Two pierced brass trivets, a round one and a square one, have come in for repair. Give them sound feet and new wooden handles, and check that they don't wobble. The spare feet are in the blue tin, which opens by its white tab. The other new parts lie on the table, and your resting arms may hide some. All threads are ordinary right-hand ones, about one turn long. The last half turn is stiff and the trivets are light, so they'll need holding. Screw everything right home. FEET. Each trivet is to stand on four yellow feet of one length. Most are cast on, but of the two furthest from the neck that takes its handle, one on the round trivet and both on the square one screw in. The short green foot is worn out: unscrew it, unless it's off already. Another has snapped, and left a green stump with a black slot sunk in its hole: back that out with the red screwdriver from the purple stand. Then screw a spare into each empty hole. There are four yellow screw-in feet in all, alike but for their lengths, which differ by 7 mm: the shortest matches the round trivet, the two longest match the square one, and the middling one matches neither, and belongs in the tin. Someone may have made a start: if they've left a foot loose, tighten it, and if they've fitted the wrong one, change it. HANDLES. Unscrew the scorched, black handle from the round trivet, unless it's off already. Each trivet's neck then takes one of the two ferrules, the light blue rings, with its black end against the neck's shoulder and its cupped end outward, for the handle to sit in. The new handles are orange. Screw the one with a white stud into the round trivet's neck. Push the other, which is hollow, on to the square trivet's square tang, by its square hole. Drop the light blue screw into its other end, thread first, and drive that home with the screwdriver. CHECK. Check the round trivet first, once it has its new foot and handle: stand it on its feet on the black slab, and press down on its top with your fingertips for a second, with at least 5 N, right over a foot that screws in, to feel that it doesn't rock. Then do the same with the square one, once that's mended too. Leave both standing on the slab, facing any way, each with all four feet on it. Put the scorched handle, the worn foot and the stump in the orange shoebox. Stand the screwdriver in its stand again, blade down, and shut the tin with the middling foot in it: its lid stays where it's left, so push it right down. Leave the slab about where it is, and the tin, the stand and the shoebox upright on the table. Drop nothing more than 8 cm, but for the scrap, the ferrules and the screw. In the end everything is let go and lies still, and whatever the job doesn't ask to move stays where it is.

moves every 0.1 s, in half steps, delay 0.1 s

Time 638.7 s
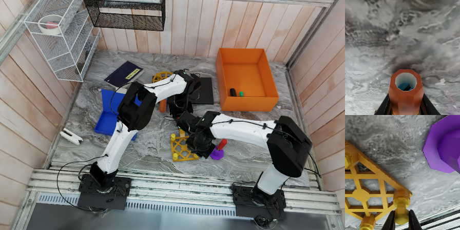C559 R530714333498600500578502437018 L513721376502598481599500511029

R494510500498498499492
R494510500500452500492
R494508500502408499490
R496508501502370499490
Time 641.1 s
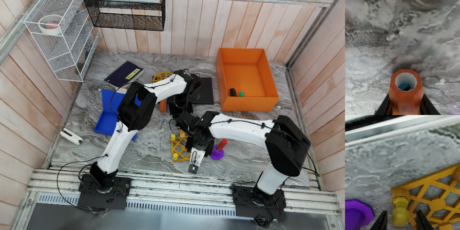C559 R530714333499600501404498528037 L513721376502598481599500511029

R497498497
R497498497498542501500
R499498498497590503500
R499498498495630503500
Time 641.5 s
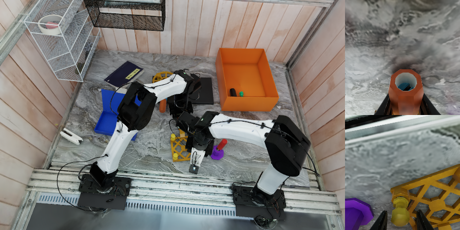C559 R530715333498600501407498538037 L513721376502598481599500511029

R499498498495650503500
R497498497495660503500
R499498498495666503500
R498498499495668503500
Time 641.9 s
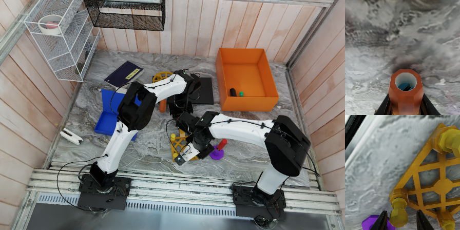C559 R530715333499600500454499589037 L513721376502598481599500511029

R498498499495670503500
R498498499495670503500
R498498499495670503500
R498498499495670503500
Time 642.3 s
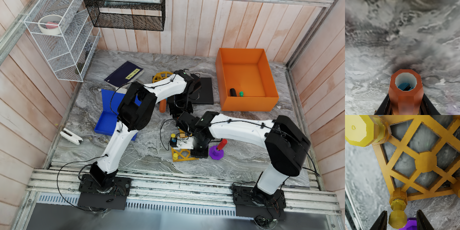C559 R529715333499600500530500596037 L513721376502598481599500511029

R498498499495670503500
R498498499495670503500
R498498499493672502500
R498498499493672502500
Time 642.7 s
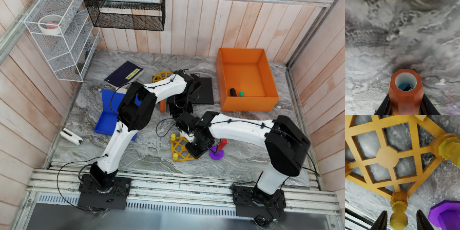C559 R529715334498600500588501547037 L513721376502598481599500511029

R499498498493672502500
R497498497495626503500
R496498499498580501500
R498498499498544501500
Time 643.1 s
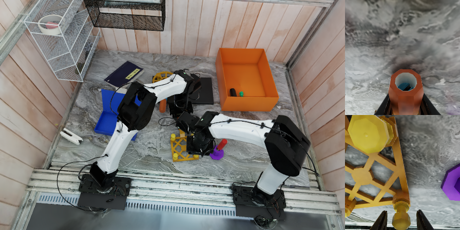C559 R529715333498600499599502485037 L513721376502598481599500511029

R498498499498526501500
R498498499500516500500
R498498499500510500500
R498498499500506500500
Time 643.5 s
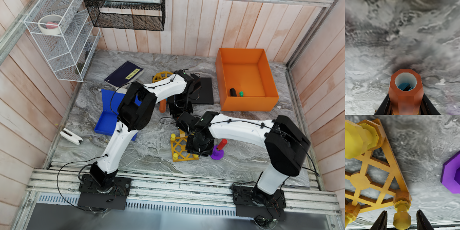C559 R529715333498600499597502476037 L513721376502598481599500511029

hold
hold
hold
hold
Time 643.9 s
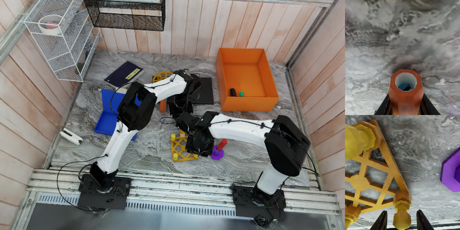C559 R529715333498600499596502474037 L513721376502598481599500511029

R499498502500514500500
R499498502500528500500
R498496501498526499500
R498494499498518499500
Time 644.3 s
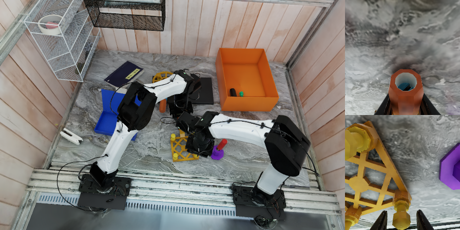C559 R530715333498600499594501466037 L513721376502598481599500511029

R496494501498508499491
R496496501500504500491
R496496501500502500482
R498498501500502500482
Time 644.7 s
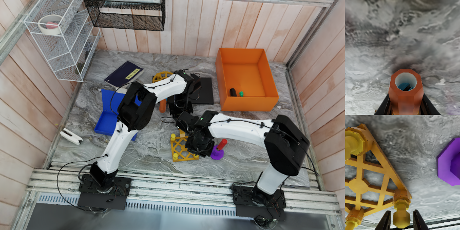C559 R530714333499600498593500462022 L513721376502598481599500511029

R498498501500500500485
R498498501500500500487
R498498501500500500492
R498498501499500502492
